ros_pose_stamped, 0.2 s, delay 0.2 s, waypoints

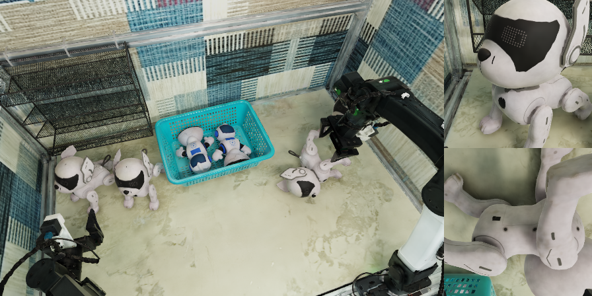R 378 -276 152, 10 15 -98, -99 11 -8, 84. L 406 469 118, 99 -7 -10, -7 -100 2, 91. Camera 35 182 823, 54 -19 -82, -32 -95 1
right_pose: {position: {x: 0.3776, y: -0.2762, z: 0.1516}, orientation: {x: -0.667, y: 0.740, z: 0.025, w: 0.088}}
right_gripper: {position: 0.0845}
left_pose: {position: {x: 0.4057, y: 0.4693, z: 0.1176}, orientation: {x: 0.742, y: -0.020, z: 0.669, w: 0.033}}
left_gripper: {position: 0.0908}

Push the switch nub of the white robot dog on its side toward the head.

right_pose: {position: {x: 0.3605, y: -0.2772, z: 0.1468}, orientation: {x: -0.661, y: 0.746, z: 0.059, w: 0.060}}
right_gripper: {position: 0.0855}
left_pose: {position: {x: 0.4058, y: 0.4694, z: 0.1167}, orientation: {x: 0.743, y: -0.019, z: 0.668, w: 0.032}}
left_gripper: {position: 0.0922}
